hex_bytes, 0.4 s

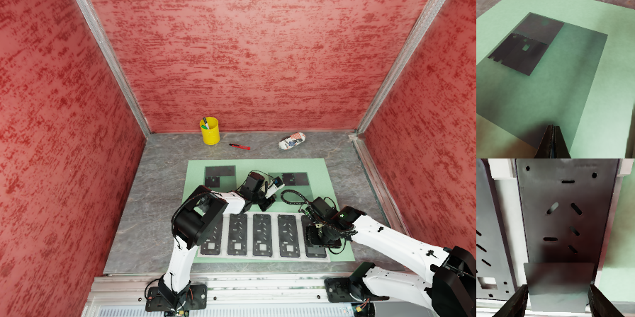R 275 837 249, -6 100 5, 100 6 -4, 56. L 142 865 452, 70 62 34, 43 0 -90, 3. Camera 883, -1 79 61, 100 2 0

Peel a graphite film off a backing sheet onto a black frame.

7F18068047F87FA7FD71E7F8809801800800800F7C
